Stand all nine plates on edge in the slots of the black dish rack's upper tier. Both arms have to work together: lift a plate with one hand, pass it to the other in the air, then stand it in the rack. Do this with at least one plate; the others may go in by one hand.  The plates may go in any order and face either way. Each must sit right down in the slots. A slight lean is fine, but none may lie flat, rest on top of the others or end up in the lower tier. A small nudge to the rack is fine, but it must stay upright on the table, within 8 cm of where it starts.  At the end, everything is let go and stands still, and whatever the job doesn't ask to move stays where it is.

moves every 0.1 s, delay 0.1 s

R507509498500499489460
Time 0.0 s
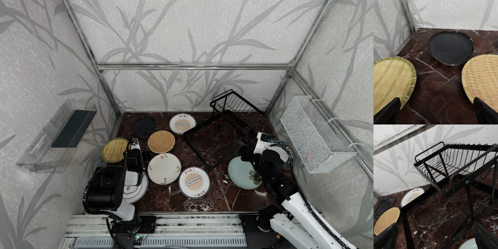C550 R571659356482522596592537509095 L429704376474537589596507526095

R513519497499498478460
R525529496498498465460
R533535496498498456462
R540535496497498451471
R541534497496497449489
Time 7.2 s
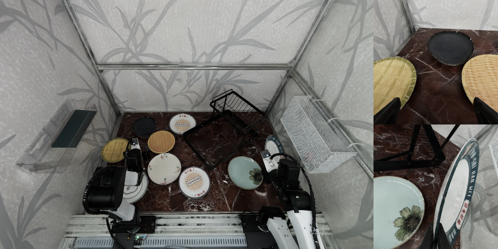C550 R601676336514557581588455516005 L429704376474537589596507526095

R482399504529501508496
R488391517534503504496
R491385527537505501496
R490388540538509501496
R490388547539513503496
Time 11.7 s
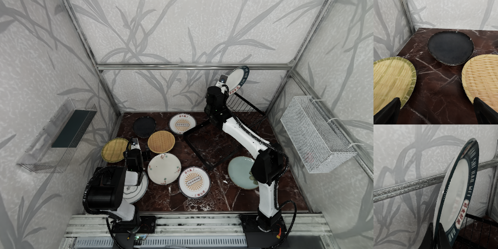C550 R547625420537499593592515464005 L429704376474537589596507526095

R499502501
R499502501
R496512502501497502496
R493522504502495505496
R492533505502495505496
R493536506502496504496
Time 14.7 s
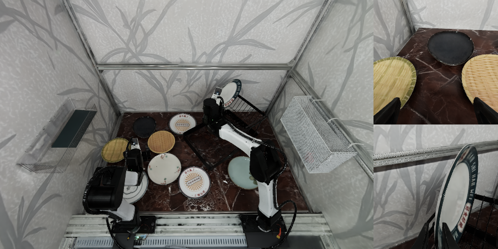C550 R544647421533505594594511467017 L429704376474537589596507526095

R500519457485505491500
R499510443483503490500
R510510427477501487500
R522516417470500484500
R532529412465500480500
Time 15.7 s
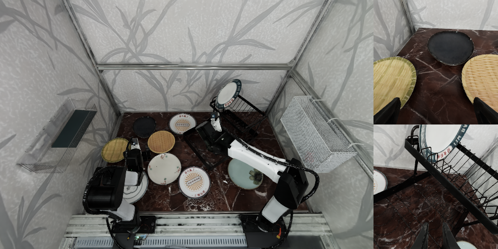C550 R547667374534548581591461485018 L429704376474537589596507526095

R545545417467502470500
R546542419470501468500
R545541422473500466500
R545540425475499464500
R543538429480496462500
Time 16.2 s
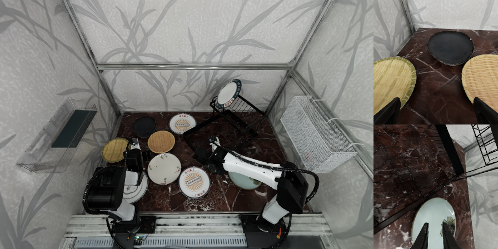C550 R555684350546560566577436505018 L429704376474537589596507526095

R542537432483493460500
R539534439487490460500
R536529447491488462500
R529516464495489469500
R523506478498490475500
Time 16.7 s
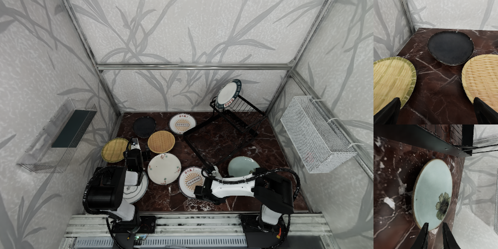C550 R563705325557550566541414530018 L429704376474537589596507526095

R517494490500495483500
R516488496501497486500
R517485498501499486500
R518484498500499486500
R518483498500499485500
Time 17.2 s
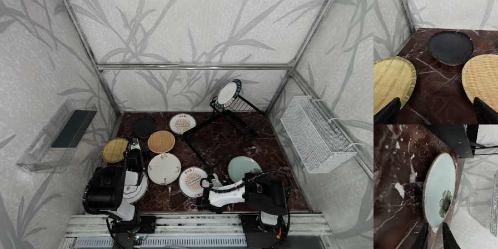C550 R563708323555549568539413531018 L429704376474537589596507526095

R518483498500499485500
R518482498500499485500
R516483499500499486500
R514483499500498487500
R511485500499498489500
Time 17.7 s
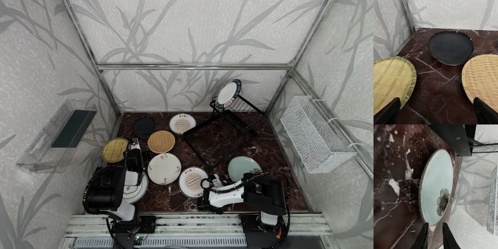C550 R565707323557546568536411530018 L429704376474537589596507526095

R509488500499499491500
R507491500499500493500
R505494499499500495500
R503496499499500497500
hold
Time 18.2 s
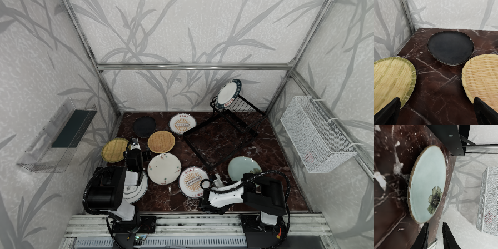C550 R567704323560541569527409531018 L429704376474537589596507526095

hold
hold
hold
hold
R496514499496501504519
R492527499492501507519
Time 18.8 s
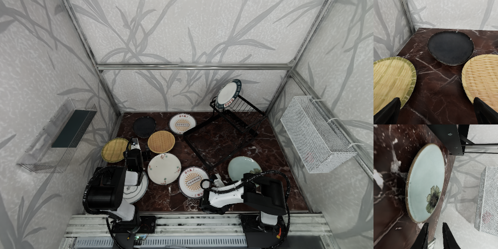C550 R567704322560541569526409531022 L429704376474537589596507526095

R492535500490501510511
R494539499489501510500
R498534501490501510500
R497528502492501510500
R497523504493500509500
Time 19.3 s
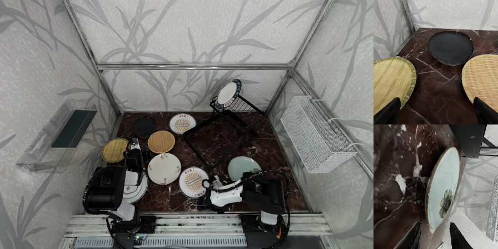C550 R567712323557550566531413538037 L429704376474537589596507526095

R496519505494499509500
R499515511495498508500
R502512516497498508500
R506508518498499507500
R507505519500498505500
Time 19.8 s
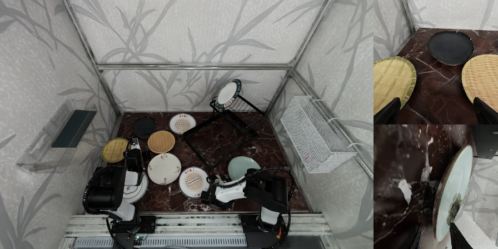C550 R571718326555556561535418544037 L429704376474537589596507526095

R506503516501499504500
R506503512501500503500
R501502508502500503500
R498502506502500504500
R495502505502499505500
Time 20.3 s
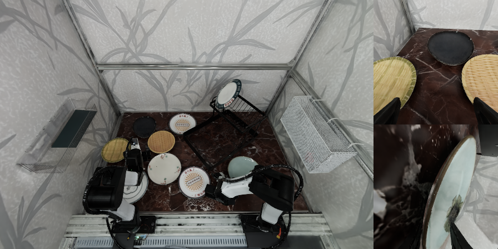C550 R575718329556557560535418545037 L429704376474537589596507526095

R495502505502500505500
R495502504502500505500
R495502504502500505500
R495502504502500505500
R496502503501500504500
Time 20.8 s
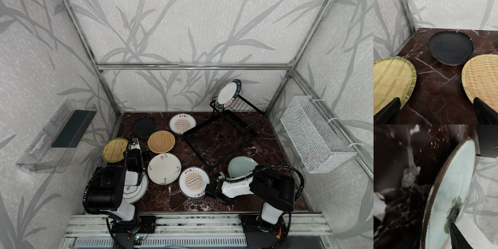C550 R574719330555557561536418544037 L429704376474537589596507526095

R497502501
R498501500
hold
hold
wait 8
R500501498499501500464 L500500500500500500460
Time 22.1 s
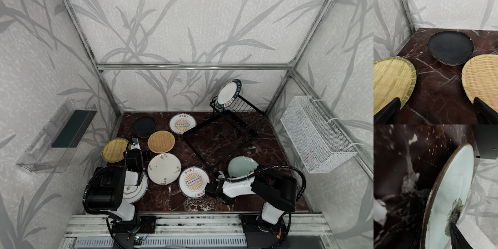C550 R574719330553557562537418544037 L429704376474537589596507526095

R499501498500501500464 L500500500500500500460
R499499498501500499484 L500500500500500500460
R498499497501500499495 L500500500500500500463
R498500496500500499495 L500500500500500500472
R498500496500500499495 L500500500500500500490
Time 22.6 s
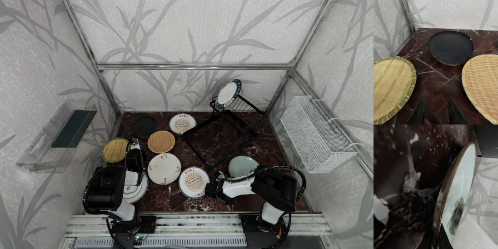C550 R573719330553558561539419543007 L429704376474537589596507526024

R498480496503500495495
R499460495507499491495
R505444495511504498495
R517432497516509503495
R529425500520515511495
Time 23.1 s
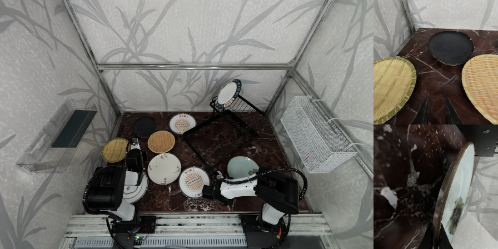C550 R570710327552560561548421537006 L429704376474537589596507526019

R534425502522518515495
R538422507525520517495
R539419510527521518495
R537410516530519516495
R535403521533518514495
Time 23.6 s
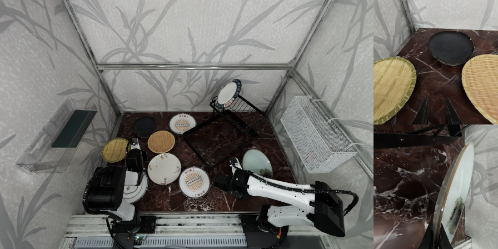C550 R578688328547564562578438505006 L429704376474537589596507526019

R530397528533513506495
R526393534533510498495
R517395542529506488495
R510397547526503481495
R503401552521502475495 L501501504501499490500
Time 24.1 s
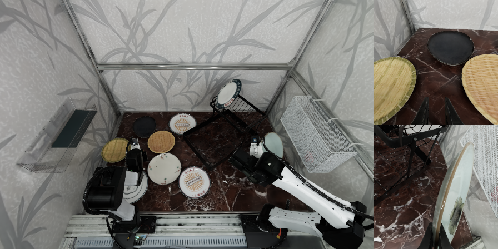C550 R583654339546555570588459475006 L429704376474537589596507526019

R498403555518501473495 L503503509501497480500
R493406559517501474495 L502504514501494468500
R491409561517502475495 L500504520501491459500
R486415565520503481495 L499504522501490454500
R482420568523504488495 L499506521500489451500
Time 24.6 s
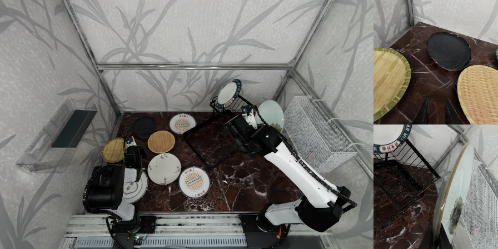C550 R576632360549541577581446477006 L428704380478541589592480532019

R476427572531504501495 L500506520500488451500
R472432575537504512495 L500505521499488450500
R471448573543504523495 L500504521498488451500
R470459571547503532495 L500503521498487451500
R472470561547502537495 L500503520497487452500
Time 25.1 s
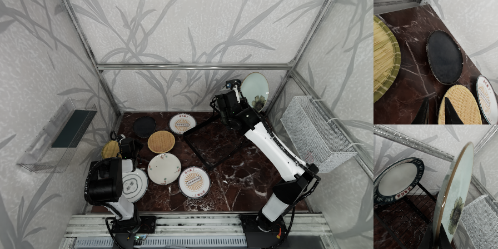C550 R561622392544523587585460467006 L425704389489549587555431546019

R474476554547501539495 L500503520496487452500
R479479543542501536495 L498503520496489457500
R485479534538501534495 L497502519497490462500
R492472523531501526495 L498507512497493474500
R497466514526502520495 L499512506497496484500
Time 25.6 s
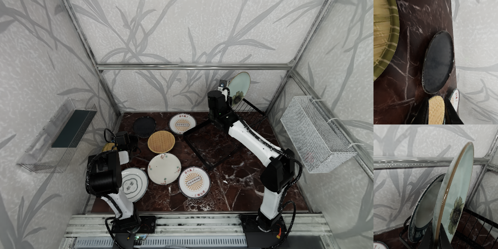C550 R550632411538512592593496463006 L422705397500552585510415552019

R501461506522503515495 L501510503498498491500
R504459501519503513495 L500505503499499495500
R506459499517503512495 L500499503501500497500
R507459498517503511495 L500497503
R507459498516503510495 L500497504
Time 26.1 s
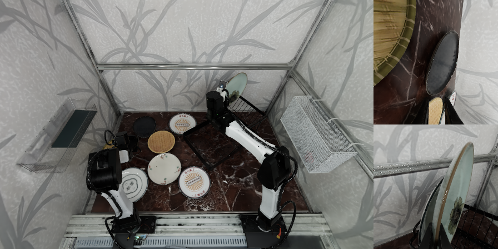C550 R549633413537509592593502463006 L422708396501555584504416555019

R507459498516503510495 L499497503
R506461498515503509495 L499497503
R506465497514503509495 L499497504
R505473497512503507495 L500497504
R504482497508502505495 L500497503
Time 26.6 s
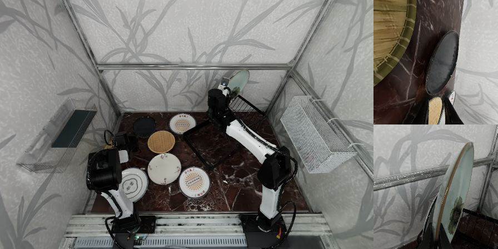C550 R549626413538503592592511462006 L422708397502554584503416554019

R502487498505501503495 L500498501
R501492498503500502495
R500494499
R499496499
R499498499
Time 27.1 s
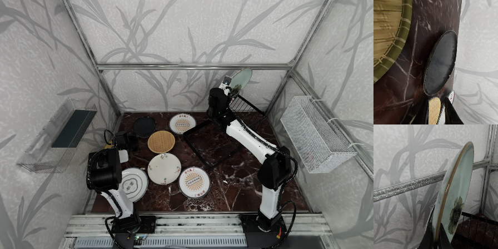C550 R550623413540500592591516461006 L422707397502554584503416554019

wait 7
R498512505500499498495 L503505502498512501500
R497526510499500497495 L506510504497523503500
R496537513499500497495 L500514508496533505500
R496549516498500496495 L497519506496540505500
R494554516496500496495 L493513504497538505500
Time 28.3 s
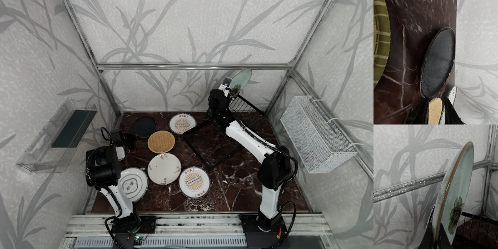C550 R550625414540498592591517461006 L419707402515553583514415551019

R493558516495500495495 L492507501498535505500
R491559515493500494495 L494500500499526504500
R491560513491500493495 L495498501500518503500
R492559511489499492495 L502504496498512500500
R494559509487499491495 L507510492497508499500
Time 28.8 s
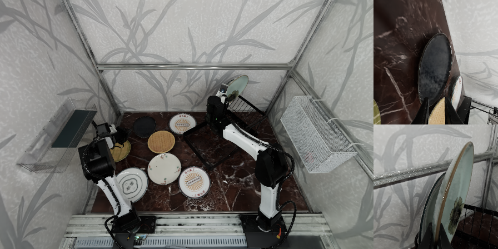C550 R549638416540500592591512460006 L410704408534552578537416540019

R495543506491499493495 L509512491496506498500
R496529504494500496495 L508511492496504497500
R496525503495500496495 L507510493496504497500
R497525504495500496495 L507510493496503497500
R497525504495501496495 L505509494496503498500
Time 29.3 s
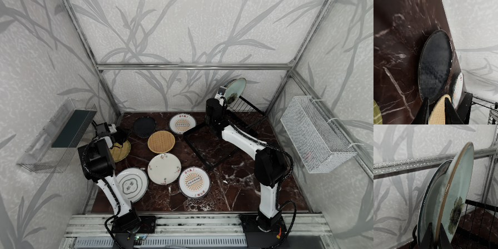C550 R549641417539502592592510461006 L411706407537553576537416540019

R497525504495501496495 L503505496
R496525504495500496495 L501501498
R497525504495501496495
R497524504495501496495 L499498502
R498522503495501497495 L499498501
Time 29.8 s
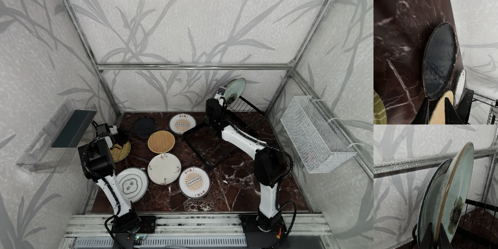C550 R548644417539503592592508461006 L413707405540555574537417542019

R500515501497501498495
R499506500
hold
hold
hold
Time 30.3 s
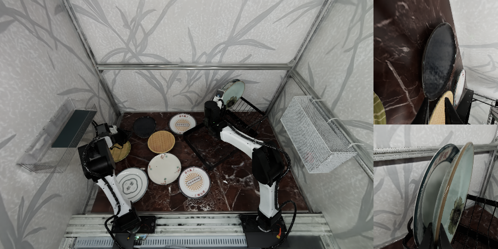C550 R549648417541504591591504459006 L413707406540555574537417541019

hold
R499507501498499499514
R499515501496499498513
R496521488492501495510
R494529475487502492500
R484529459484499487500
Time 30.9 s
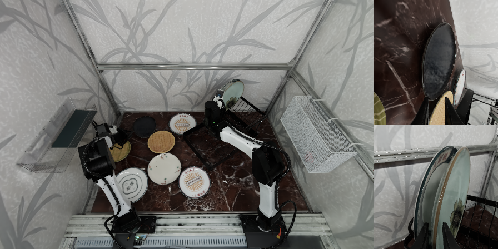C550 R549649417541504591591505459018 L413707406540555574537417541019

R476520447483496484500
R468519437481490478500
R464525433479485473500
R461540430476481467500
R460550430475479463500
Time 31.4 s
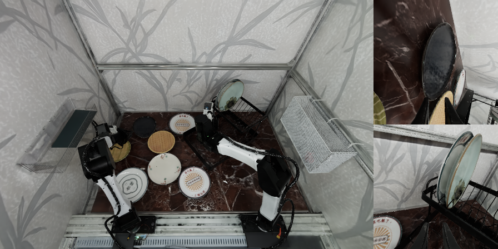C550 R532656394526514595595479477018 L413707406540555574537417541019

R459555430476477460500
R460555430477475459500
R461557431479474458500
R462559432480474457500
R463557433483474456500
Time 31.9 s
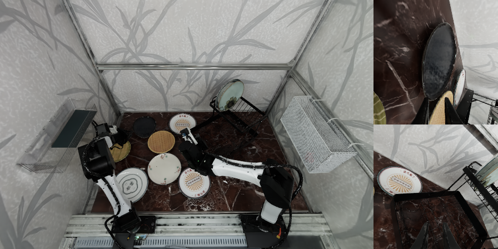C550 R513671370504527596581443512018 L413707406540555574537417541019

R463555434485474456500
R462559436487474454500
R462559438489475454500
R463557438491475454500
R466556438493476454500
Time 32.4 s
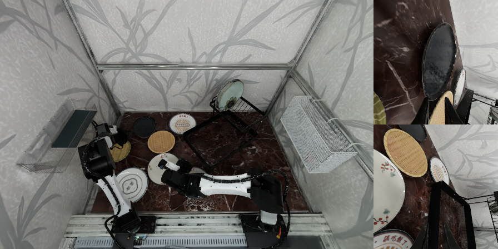C550 R492685344485540590541420543018 L413707406540555574537417541019

R471556442495478457500
R475556446497480460500
R488548462498487468500
R498540476500493476500
R510528490500497482500
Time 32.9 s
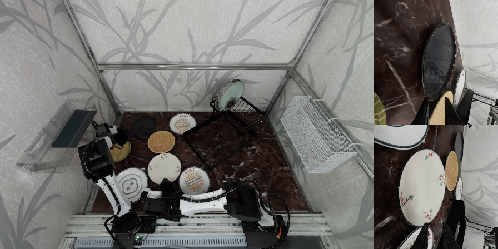C550 R474701323476550584500414551018 L413707406540555574537417541019

R515519497500499485500
R516515498501500487500
R515514498500500487500
R515515498500500488500
R515515498500500488500
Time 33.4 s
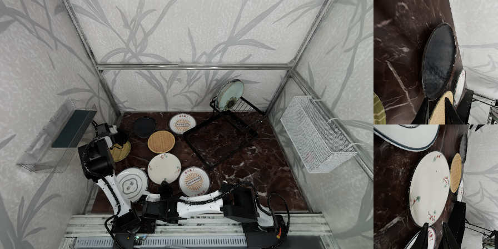C550 R474703322477550583496414551018 L413707406540554574537417541019

R514514498500500488500
R513512498500500490500
R510508498501500492500
R507502498501500496500
R504501499
